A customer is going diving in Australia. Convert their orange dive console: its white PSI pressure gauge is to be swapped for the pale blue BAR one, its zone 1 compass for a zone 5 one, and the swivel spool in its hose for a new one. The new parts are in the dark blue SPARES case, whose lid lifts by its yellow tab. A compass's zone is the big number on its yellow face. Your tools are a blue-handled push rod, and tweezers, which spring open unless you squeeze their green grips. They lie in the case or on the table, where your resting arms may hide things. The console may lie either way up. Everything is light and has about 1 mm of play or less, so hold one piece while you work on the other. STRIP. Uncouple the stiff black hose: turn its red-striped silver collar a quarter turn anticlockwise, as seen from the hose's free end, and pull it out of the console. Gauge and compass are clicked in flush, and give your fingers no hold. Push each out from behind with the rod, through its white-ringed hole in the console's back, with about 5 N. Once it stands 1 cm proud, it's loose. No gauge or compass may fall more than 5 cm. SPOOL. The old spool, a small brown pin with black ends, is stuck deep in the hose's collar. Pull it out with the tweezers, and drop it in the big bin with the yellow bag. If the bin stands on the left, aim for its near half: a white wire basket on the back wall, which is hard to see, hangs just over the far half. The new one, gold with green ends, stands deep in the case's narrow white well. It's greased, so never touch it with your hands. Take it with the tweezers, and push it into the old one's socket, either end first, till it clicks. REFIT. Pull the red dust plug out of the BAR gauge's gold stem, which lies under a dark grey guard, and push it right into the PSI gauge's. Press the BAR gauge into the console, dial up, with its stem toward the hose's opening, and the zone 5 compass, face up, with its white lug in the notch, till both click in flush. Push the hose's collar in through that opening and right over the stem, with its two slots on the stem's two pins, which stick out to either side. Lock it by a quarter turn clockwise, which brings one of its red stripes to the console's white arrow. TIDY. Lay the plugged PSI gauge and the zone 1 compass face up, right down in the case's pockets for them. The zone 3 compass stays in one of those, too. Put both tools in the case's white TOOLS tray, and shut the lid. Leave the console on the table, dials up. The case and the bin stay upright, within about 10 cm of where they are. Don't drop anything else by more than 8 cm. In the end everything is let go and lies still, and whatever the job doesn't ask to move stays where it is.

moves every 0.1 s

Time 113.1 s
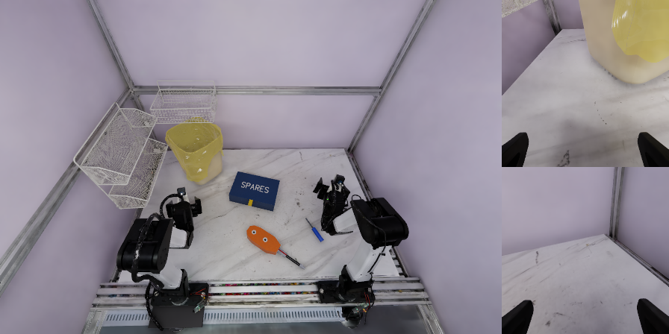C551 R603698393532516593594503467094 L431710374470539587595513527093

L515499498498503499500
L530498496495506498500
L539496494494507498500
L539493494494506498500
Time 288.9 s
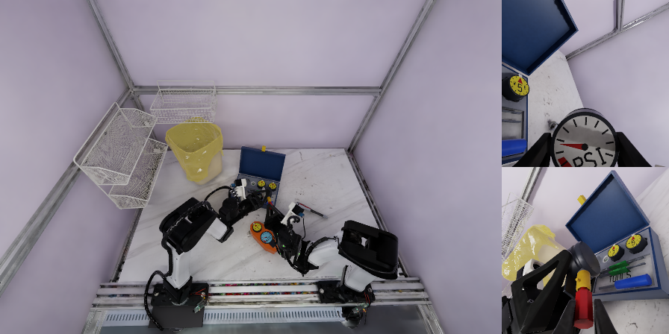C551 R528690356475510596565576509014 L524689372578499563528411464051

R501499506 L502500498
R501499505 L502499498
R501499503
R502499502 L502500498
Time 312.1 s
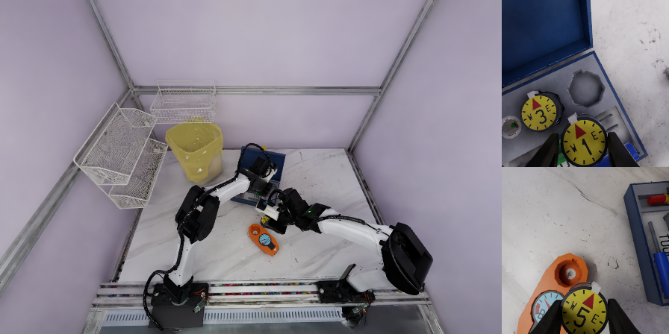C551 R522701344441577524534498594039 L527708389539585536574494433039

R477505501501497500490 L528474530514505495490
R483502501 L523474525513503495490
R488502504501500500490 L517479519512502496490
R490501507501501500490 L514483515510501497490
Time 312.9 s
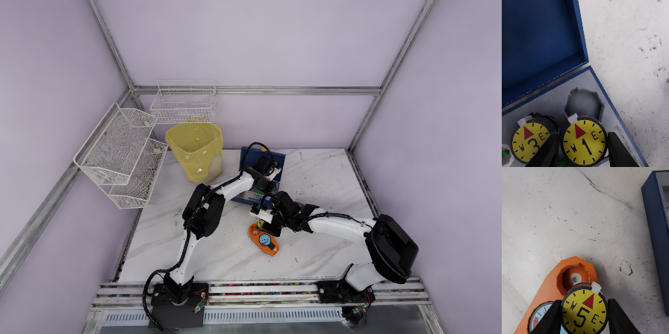C551 R518708343444581519531499595039 L531710393540584535571495430039

R492503505 L512490515509500497490
R493503505500501500490 L512491516509500497490
R493499505 L512491515509499497490
R493496505 L511491515509499497490
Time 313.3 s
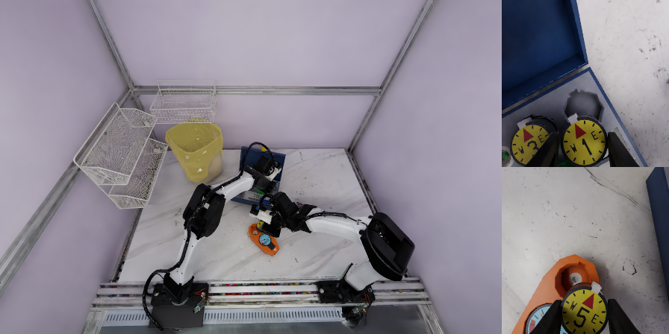C551 R518711343445582518531500595039 L531710393541584535571496429039

R493495505 L510491515509499497490
R493495505 L510491515509499497490
R493494505 L510491514509499497490
R493495505 L510491514509499497490
R493495504 L508491513508499497490
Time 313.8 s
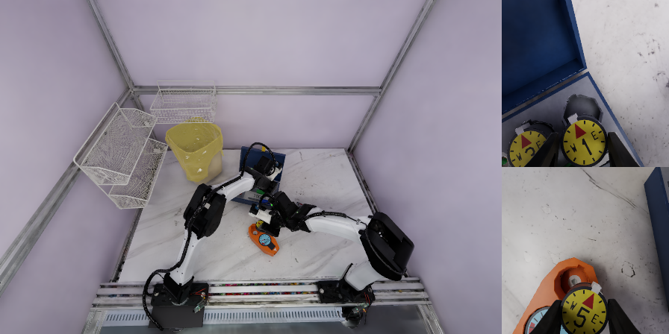C551 R517710344445581519532499595039 L533710394542583537570496429039

R495497503 L506491512507499498490
R498498502 L503491510506499498490
L501491508504499499490
L500491506503499499490
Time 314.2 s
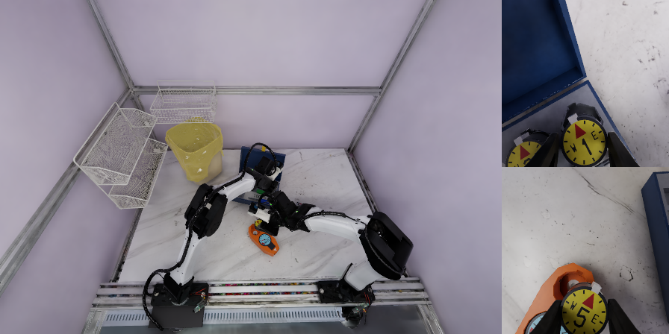C551 R516709344444581520532499595039 L534710395543582539570497429039

L500492505
L500492505
L500492504
L501492504
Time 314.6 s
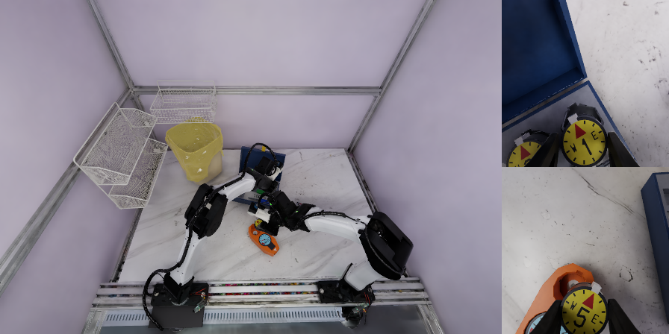C551 R516709345444581520532499595039 L534710395542581540571498429039

L501492503
L502492502
L502492502
L502492501
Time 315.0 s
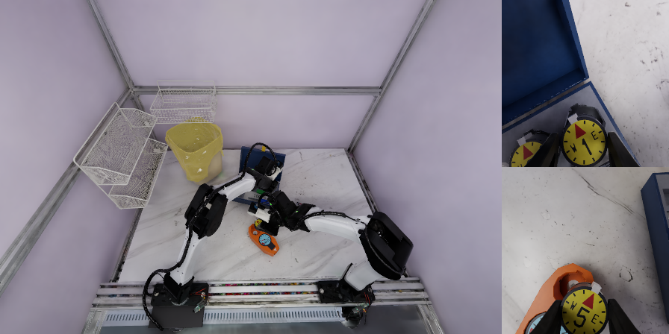C551 R516709345444581520532499595039 L534710396542581541571499429039

L502493501
L501495500
L501496500
L501496500
L501496500
L501497500
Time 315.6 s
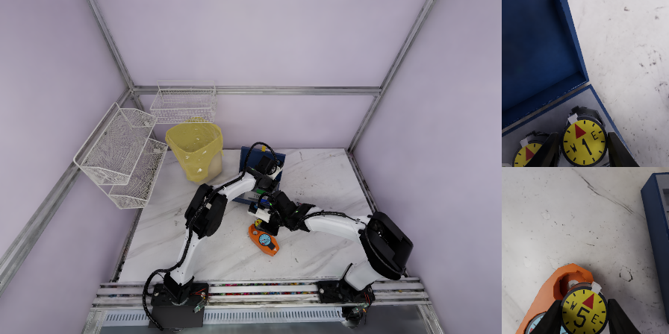C551 R516709345444581520532499595039 L534709396542581541571499429039

L500498499
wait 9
R497503497500499499490 L501500500
R495504495500498499490 L501501501
R493506494499497499490 L502502501
R494504495 L502501501
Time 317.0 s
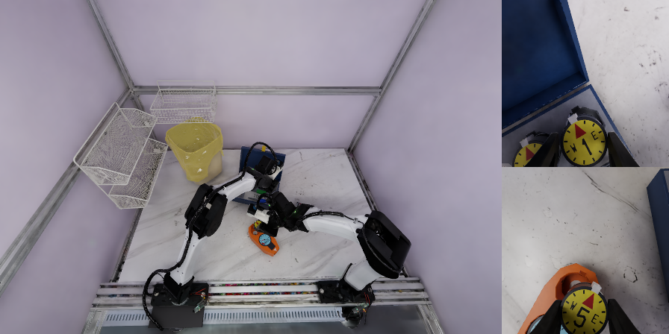C551 R516711344445582518531499595039 L534709396542581541571499429039

R494503496 L502501502
R493502495500498499490 L501501502
R492503493 L501501502
R492504494500498499490 L501501502
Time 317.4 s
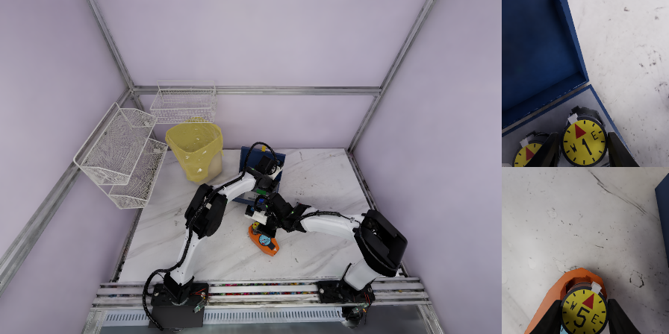C551 R514711342445582517529500596039 L534709396542581541571499429039

R496503496 L501501502
R497502498 L502501501
R498500499 L502502501
R498500499 L501503501
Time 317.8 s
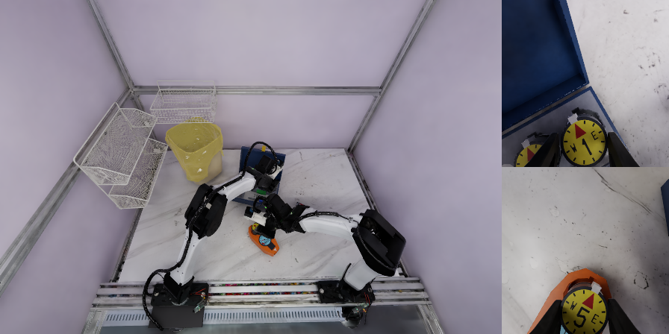C551 R513712342446583516528500596039 L535708397543580542571499429039

R498499499 L500503501
R498500499 L500504500
L500505499
L500505499
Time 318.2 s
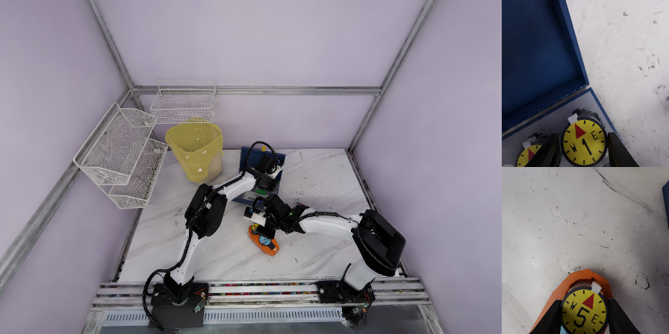C551 R513712341446583516528499596039 L535708397543580542571499429039

L500505499
L500505500
L500503500
hold
